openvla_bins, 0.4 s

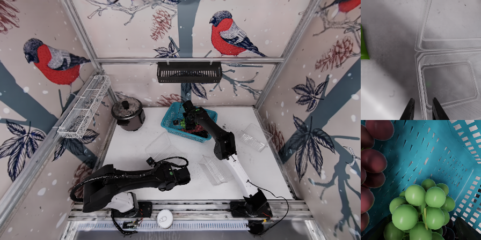R 49 21 1066, -18 24 96, -20 -96 20, 79. L -106 280 801, -30 5 95, 72 -64 26, 19. Camera 880, 0 -64 -77

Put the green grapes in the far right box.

125 129 127 127 126 127 162 132 125 115 127 141 142 55
